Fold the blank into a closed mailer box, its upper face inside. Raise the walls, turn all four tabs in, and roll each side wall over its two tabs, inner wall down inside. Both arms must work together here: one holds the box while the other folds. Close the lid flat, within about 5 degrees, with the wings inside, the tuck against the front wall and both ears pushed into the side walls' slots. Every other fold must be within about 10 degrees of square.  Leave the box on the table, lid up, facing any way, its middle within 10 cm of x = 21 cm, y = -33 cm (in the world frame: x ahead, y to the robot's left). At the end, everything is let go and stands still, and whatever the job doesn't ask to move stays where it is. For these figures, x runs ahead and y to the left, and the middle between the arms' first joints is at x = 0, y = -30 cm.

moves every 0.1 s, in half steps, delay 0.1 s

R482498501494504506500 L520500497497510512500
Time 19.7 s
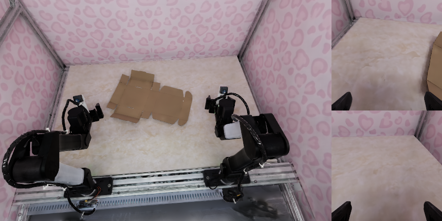C559 R567690381513534593599493489093 L401691365480540589597497523092

R464498500487510513500 L540500495494522524500
R450492503483516517495 L557502492492530534495
R450484505483520521495 L561502488489534539495
R460492499479526521495 L559504488489534543494
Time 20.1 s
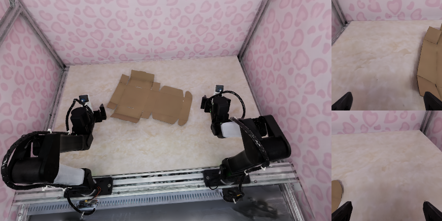C559 R561690381511539591599496489091 L407691366485540590599504515091

R464504494475528520500 L555508486487534545500
R465506492473528520500 L555510486487534545500
R465504490475528520500 L553512486487532545500
R465504490475528520495 L553508488487532545495
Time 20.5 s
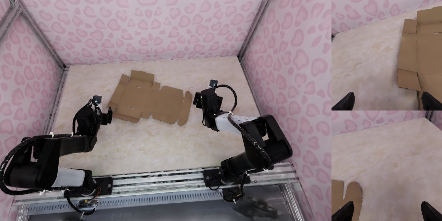C559 R550687382513550585598507481086 L418691364496542591597525493085

R463510487473528520495 L553506490489532545495
R461514487471526518495 L553500492491534545495
R461514487471526518500 L554494496491534545500
R461512487471526516500 L554492498493534546495
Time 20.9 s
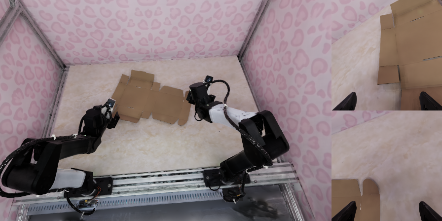C559 R542686383514561578594515471080 L428693362504548588586543473080

R461510487473526516500 L556494498493534546500
R461508485473526516495 L554498496491532545500
R461508483473526516495 L552500496491532545500
R459508485471524516495 L552500496491532545495
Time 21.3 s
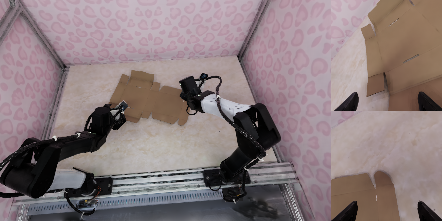C559 R533686383514571569589521460076 L438692361511552585569557456076

R455510485471522518500 L550502495489532545495
R451510483471522518500 L553506494487534547495
R451510481471520518500 L553510494487534547500
R449510478469520518495 L551512491487534547500
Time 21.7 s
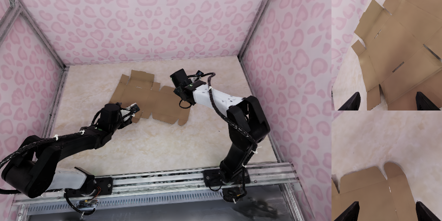C559 R525685384513579559583525449073 L448691361515557581547568443070

R451510481469520518495 L551514489487534547500
R451510479469520518495 L551512489487534547495
R451510479469520518500 L551512489489534547495
R453510477471518516500 L547512489489532545494
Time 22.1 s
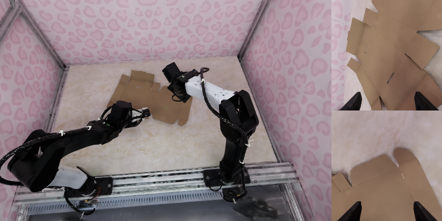C559 R516685384508587549575527440066 L459691360518564575521572433067

R457510477473516514500 L539512491489528541500
R466512476475514510500 L529510492490522535500
R479512479480510505500 L514508495492514528500
R485510481482508503495 L510510495494512524500
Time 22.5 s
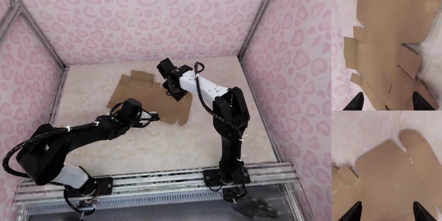C559 R510685384503591541568528433066 L466692359517569570501571430062

R487508483484506503495 L510510495494510522500
R485506485486506503500 L514508495495510520500
R483508487488506503500 L516504497495510518500
R483508487488506501500 L516502497497510516500
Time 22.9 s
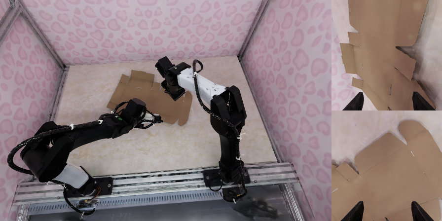C559 R507685383501593536565527429061 L468692358515573567489569428062

R483508487488506501500 L514502497495510518500
R487508487488504501500 L512504497495508516500
R493508487490504499500 L506504500497506512500
R497508488492502497500 L500504500497504510500
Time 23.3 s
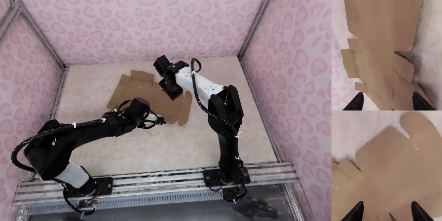C559 R505685383499594533562527427061 L471692358515574566483567428062

R499508488492502495500 L498506500497502508500
R499508490494500496500 L498504500498500506500
R499508490494500496500 L498504500
R499508492
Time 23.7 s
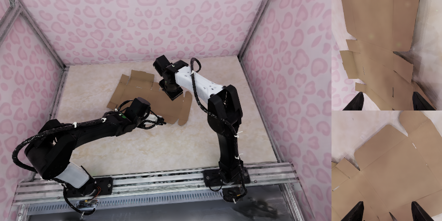C559 R504685383499595532562526426061 L471692358514575565480566428062

R500504494
hold
hold
hold
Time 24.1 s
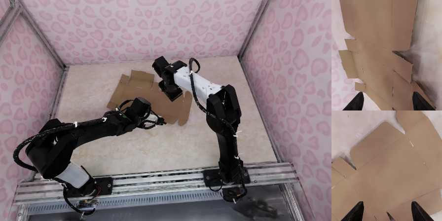C559 R504686382500596529562523425061 L471693358513575565479566427062

hold
hold
R498500502496504506500 L502530504
R496500502491506509500 L503560508
R496502500491506509500 L503562508
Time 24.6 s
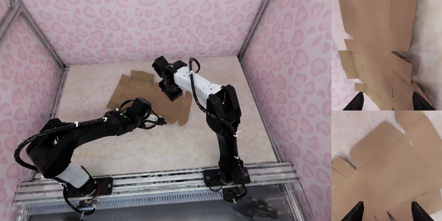C559 R504685382500596529562523425061 L471694358513575564479566427062

R496506498487508511500 L498554504
R498506496483510513500 L499534508
R498506498481512515500 L503516514504500494500
R500506498479514515500 L501512514
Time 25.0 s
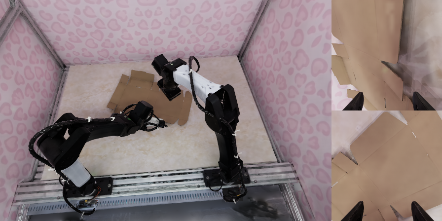C559 R501685381495597524558523422061 L472702359512576564478565427062

R498508494479514517500 L501508516
R497508492479514517500 L502504522
R499508492477514516500 L504500530
R496506494477514516500 L508496533
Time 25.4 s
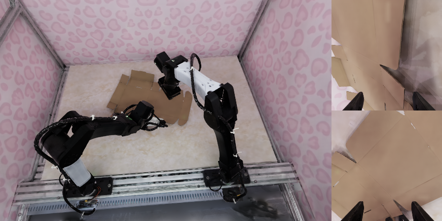C559 R500685381489598517552520417061 L472704361511576564478565427062

R496506494477514516500 L504484526
R499506492477512516500 L503476520
R497506490477512518500 L501472518
R497506492477512518500 L501472518
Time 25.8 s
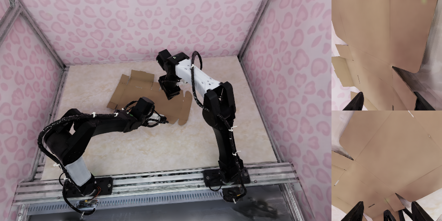C559 R499686381482598509545516412061 L473702365512575565478566428062

R497506492477514518500 L500472524
R494504494479514519500 L502472530
R495504492477514516500 L502478530
R494504494477514518500 L502488528
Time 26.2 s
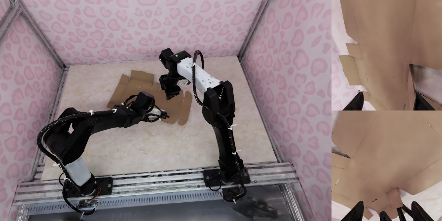C559 R498686381474597502539512408061 L474696370512574566479567429062

R494504494477514518500 L501504518
R495504492477514518500 L499510514
R495504492477514518500 L497510510
R492502493477512518500 L497506510
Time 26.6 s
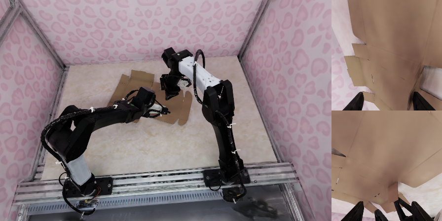C559 R497686381468595496533507406061 L475695373512574566479567429062

R496502494483510515500 L491490481
R498502496487506509500 L485478453
R500502494492504505500 L484476447
R502502494492502503500 L464464441
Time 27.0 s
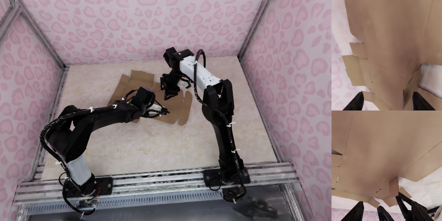C559 R496687381461592491528503404061 L474695371512575565478565428062

R504502494494502504500 L450462444
R504502496494502504500 L432466439
R483512487 L421472448
R463522477 L413480460
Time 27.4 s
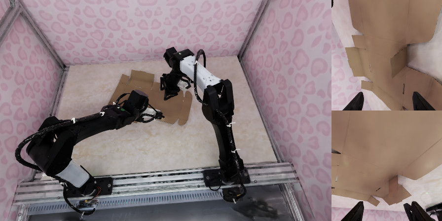C559 R496686381460591490527502404061 L468688363513574566479567429062

R454528473 L418492468
R438530470 L422496465
R434526471 L428496465496506500500
R440526476 L432494465496506500500
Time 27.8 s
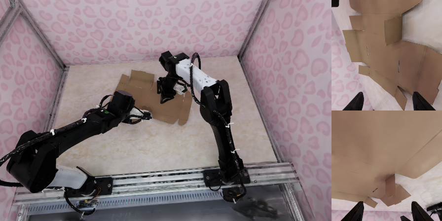C559 R490689377460591488527499404061 L454684360511574566481567428062

R459524485 L454498473496506498500
R467524490 L466502474496506498500
R472522492502502498495 L470506474494506498500
R473522490 L466506474496506498500
